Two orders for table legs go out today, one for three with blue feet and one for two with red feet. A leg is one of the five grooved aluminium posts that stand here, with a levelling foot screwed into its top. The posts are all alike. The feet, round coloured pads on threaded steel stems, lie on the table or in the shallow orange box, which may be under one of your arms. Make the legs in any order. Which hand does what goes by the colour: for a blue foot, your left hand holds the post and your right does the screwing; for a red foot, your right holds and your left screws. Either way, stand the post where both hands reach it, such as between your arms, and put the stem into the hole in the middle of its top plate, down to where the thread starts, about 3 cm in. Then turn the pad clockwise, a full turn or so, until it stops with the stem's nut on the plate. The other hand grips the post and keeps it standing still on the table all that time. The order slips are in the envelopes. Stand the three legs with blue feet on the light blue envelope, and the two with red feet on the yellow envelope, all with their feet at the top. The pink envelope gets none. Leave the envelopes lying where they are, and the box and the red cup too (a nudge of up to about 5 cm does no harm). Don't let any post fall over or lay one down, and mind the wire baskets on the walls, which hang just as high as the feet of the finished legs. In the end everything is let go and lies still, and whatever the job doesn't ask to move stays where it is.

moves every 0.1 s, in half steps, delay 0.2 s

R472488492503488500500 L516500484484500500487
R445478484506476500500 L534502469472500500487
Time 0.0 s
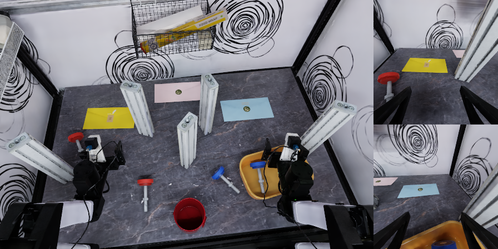C560 R583686341510520597599495491093 L427691339496527596600494506093

R424466475508466501500 L543496461463500500493
R409460472510460502500 L539504462460496499500
R416468474507462502500 L523526462455492499500
R416474474506462500500 L522538455450492500500
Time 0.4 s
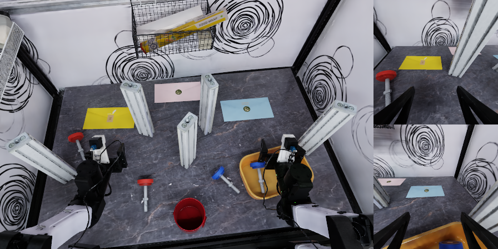C560 R576683339500517599600496500093 L433687335499534594600494504081

R416478471503460500500 L523532452450492500500
R419478472503462500500 L522518458457494502500
R417474470504462502500 L524510457459494501500
R413474468505460503500 L523512452459492501500
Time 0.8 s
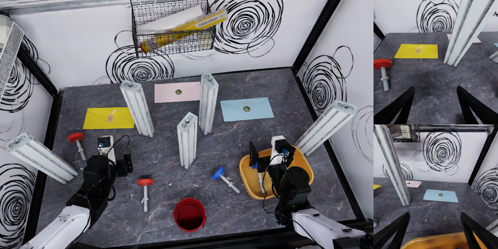C560 R564677336481512597598497519093 L439690330499553585600495504081

R419474472505462503500 L521508454462492501500
R417468473505462503500 L521504454462492501500
R414460473508460504500 L523502452462492501500
R418454477509462505500 L522504455464492501500
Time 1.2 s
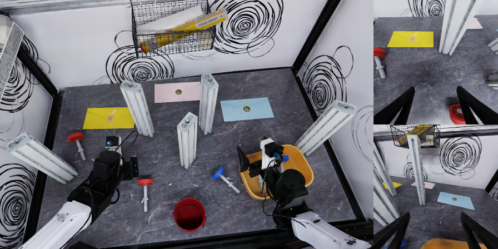C560 R552674332463510592593498537093 L445691324499568573600496505081

R417448476511462507500 L523508452462494501500
R416448474509460508500 L521512451459492503500
R418450474509462508500 L521506454463494502500
R418452474509462508500 L527504451462494501500
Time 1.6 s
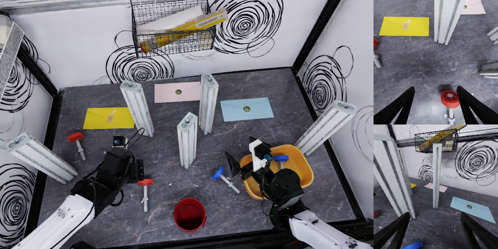C560 R540670328446507584584498554093 L450691319499580561600497505081

R421458475506464508500 L527504448462494501500
R427460478505466509500 L528504450462494501500
R438460482506472510500 L525504453463496500500
R447462487505476509500 L520506455466496500500
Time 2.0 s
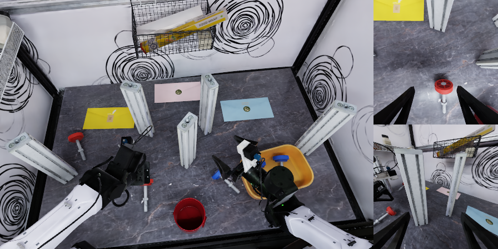C560 R528665325431504573573498569093 L456691314498589546600498506081

R454464489506480508500 L518506459470496499500
R462464492506484508500 L516504463476496499500
R471468493506488508500 L512502471479496500500
R473472496504490507500 L509502477484496500500
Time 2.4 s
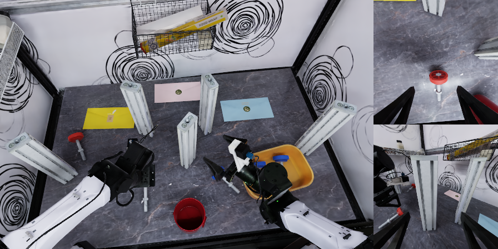C560 R520663323424502565565499576093 L460692309499594533600499507081

R473472499504492507500 L507504484487498500500
R473472502506492508500 L507508484487498500500
R473472502506492508500 L508508488487498500500
R478474502505494506500 L507506489490498501500
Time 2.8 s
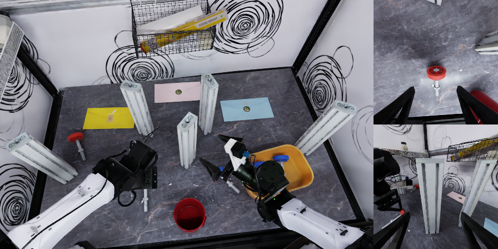C560 R517662323421501562562500579093 L461693306499596527600499508081

R484472500505494506500 L506500492493498501500
R489472499505496506500 L504496492
R490476498505496506500 L502496493
R492478499505496506500 L502494493
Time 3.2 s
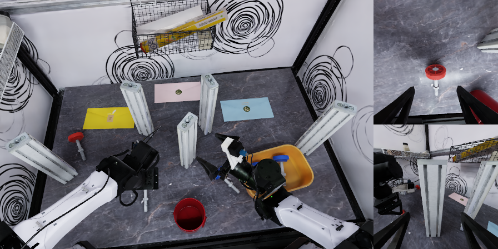C560 R515662323420501561560499580093 L462695306499597524600499508081

R492478499505496506500 L502494493
R492480499504498505500 L500496494
R494486500 L499498496
R497494500 L499502496
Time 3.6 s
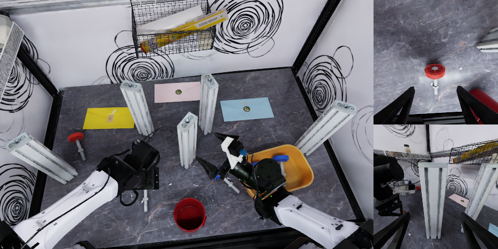C560 R515660323420499560560499580093 L462694305499597524600499508081

hold
hold
hold
hold
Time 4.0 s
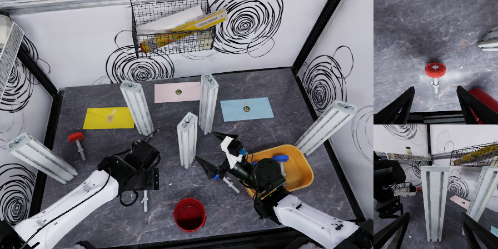C560 R514659323419497559559499581093 L462694305498598522600500509081

R479498512 L499522508
R457496526 L497546518
R440498537 L495570522502498499500
R439502546 L492584522
R449502542 L494576521
R457502539 L498562525
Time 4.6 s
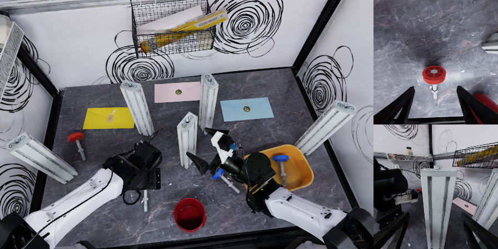C560 R506658326418497557557499582093 L462701306497598521600501510081

R469502529 L501546523506502498500
R478504524 L497538518506502498500
R489508515 L496526511
R495508509 L493518504
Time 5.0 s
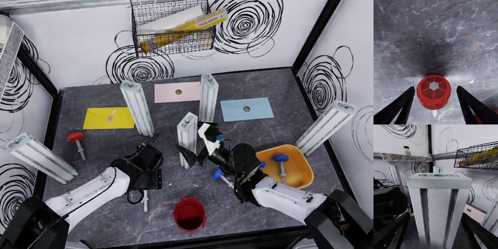C560 R499657331418497558558499582093 L462709308497598521599500511081

R500510506 L491512502
R500510503 L490512498
R500510503 L488512495
R500510503 L488512495
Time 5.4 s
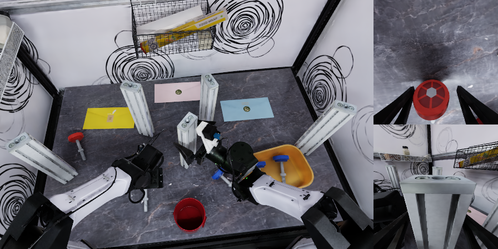C560 R498657333419496558558499581093 L463711310499597523599499511081

R500510503499500498460 L489510496498502501460
R500508503499500498460 L496504498498502501460
R501504502500500500464 L499502498500502500478
R500502500500500500478 L500502500500502500482
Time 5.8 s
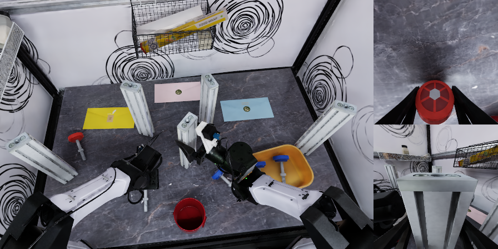C560 R498658333419497559559500581068 L462712310498597523599499510060

R500502500500498500479 L500502500500500500482
R500502500500498500479 L500502500500500500482
hold
hold
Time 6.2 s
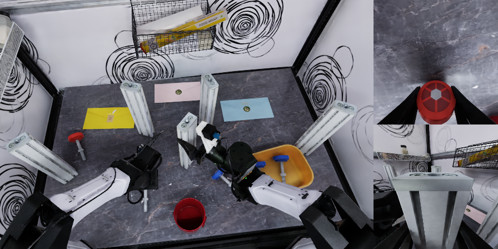C560 R498658334420497559559500580061 L462712310498597522600500509058

R499484498 L500476500
R500466497 L500452500
R500450497 L499422498
R503434495 L503394503
R505434493 L504400507506500498490
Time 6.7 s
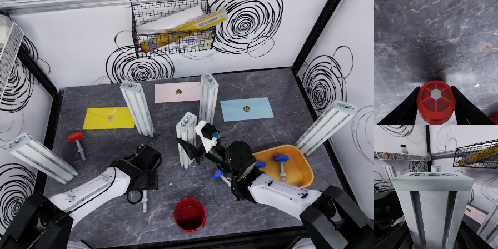C560 R497658334419499559559500581061 L461711309497598520600501509058

R506434495506500508490 L501424502
R505434496511500509490 L496454493
R505434496512500511490 L495464491
R505434493512500511490 L500458500
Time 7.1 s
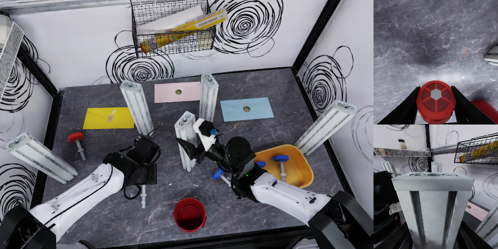C560 R497658334419505559559501581061 L462700310498598522600500509058

R506434495513500512490 L505452506506500498490
R505434496513500512490 L505454509507500496490
R503436497514500514490 L505460506507500496490
R500436497516500516490 L505464506507500496490
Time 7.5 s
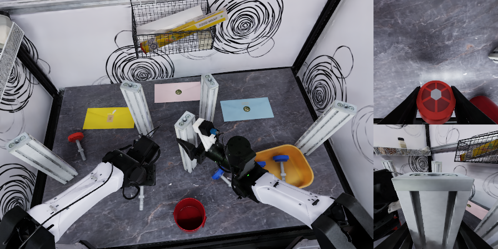C560 R497658333419507558559501581061 L461699309496598519600502509058

R499436498517500514490 L505466506507500496490
R500442500516500513490 L505466509509500495490
R500448503516500513490 L506466510509500495490
R500458503513500510490 L506470510509500495490
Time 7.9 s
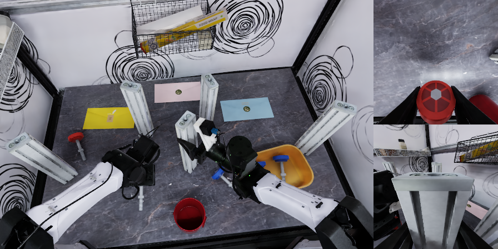C560 R498656333419506558559502581061 L461698308496598519600502509058

R498472501509500508490 L505484506
R500484500507500505490
R500494500
hold
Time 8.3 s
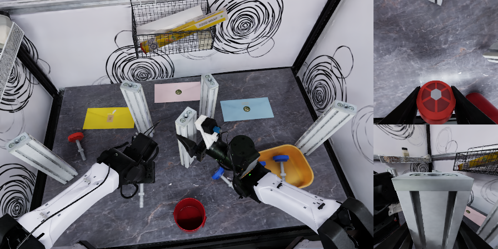C560 R497650333419499558558500581061 L462694310499597523600499509058

R500506500
R500508500
R500508500
R509494498497492497490 L505476503504500502490
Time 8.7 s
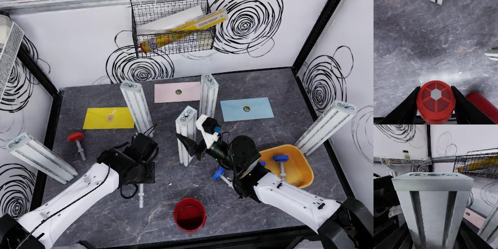C560 R497649333419497558558500581061 L462694310498597523600499509058

R519480497497484497490 L512448505511500501490
R526480494497476497490 L523422509520500502490
R530484493499472498490 L529408512530500501490
R525498487497468497490 L526410512531498503490
R519512482493464495490 L523414512532496504490
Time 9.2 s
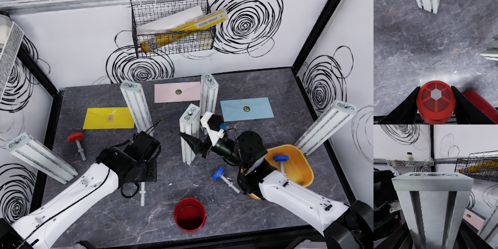C560 R500647333416496554554499584061 L464688310499597526600499507058

R516514479493462495490 L523416515534496506490
R517514480493462495490 L525416518536496506490
R520518483493462495490 L525410521538494505490
R521524485493462495490 L525406523539492503490
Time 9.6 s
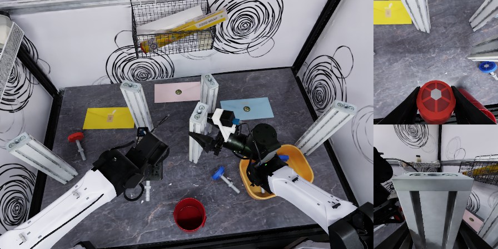C560 R505644333409495542542498591061 L470675312500591541600498504058

R519532489491462495490 L525406523541492502490
R518550490488464492490 L525406523541492502490
R516564491485466492490 L526408522542492504490
R518572493482468491490 L528408524541492502490
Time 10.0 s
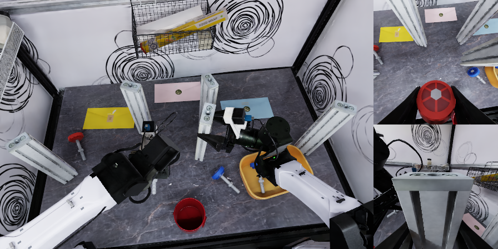C560 R510641330404493526526494596061 L476662313501583555600498501058

R509576498481478493490 L532408525542492504490
R504578502481488493490 L533412527542490504490
R498576504479494494490 L536416527542490504490
R499578508478498492490 L537414526541490502490
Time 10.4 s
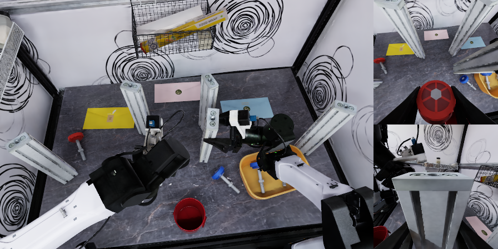C560 R513645329401494509510491599061 L483646315502570571600498500058

R501584510472502492490 L540410526543490501490
R502588512469504492490 L542406525544490500490
R502584512469506492490 L545406525547488500490
R500580513468506490490 L547406525547488500490
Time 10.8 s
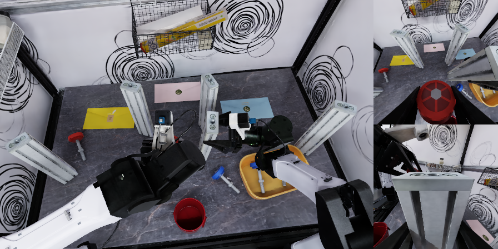C560 R513647328400492505506486599061 L490635317501558582600499500058

R502574514467506491490 L549408524545488501490
R502572514467506491490 L553410523547488500490
R502572514467506491490 L556408521547488500490
R502574514465506490490 L555412519547486500490
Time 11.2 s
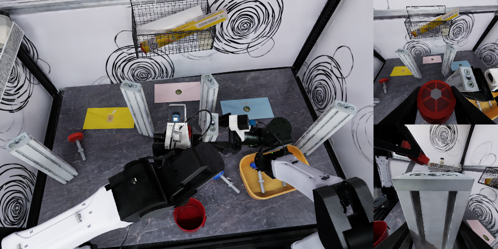C560 R513648328400492505506486599061 L497623319500542591600499500058

R500568513468506490490 L559412521546484498490
R502550512474506493490 L561412522546482498490
R501528510482504494490 L551424520539484496490
R501514507489504496490 L543432529536480496490
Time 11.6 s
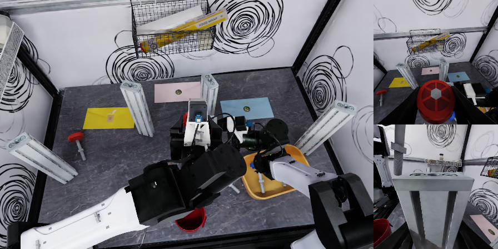C560 R513654328400495506507494600061 L507613321498524597600501502058

R501506504495502497490 L538434539535478494490
L528446549528476492490
R500496497 L517462551520476493490
R500494497 L499470540514480491490
